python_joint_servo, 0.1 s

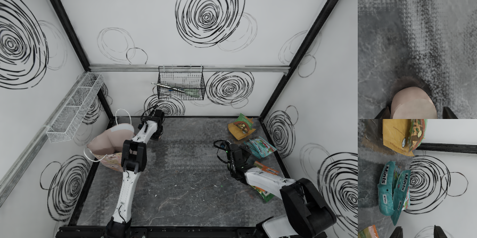R joints 21 88 39 14 56 -60, 379 -304 152, 73 -61 -32, 25 -19 95, 31. L joints -13 150 132 -56 -13 -86, 563 220 22, 32 15 -94, 92 -27 27, 54. Camera -75 64 892, 67 0 -74, 0 -100 1
right.servo_j([0.372, 1.533, 0.677, 0.236, 0.980, -1.039])
right.gripper.move(0.031)
left.servo_j([-0.235, 2.615, 2.309, -0.972, -0.224, -1.493])
left.gripper.move(0.054)

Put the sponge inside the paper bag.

left.servo_j([-0.235, 2.623, 2.308, -0.965, -0.212, -1.487])
left.gripper.move(0.048)
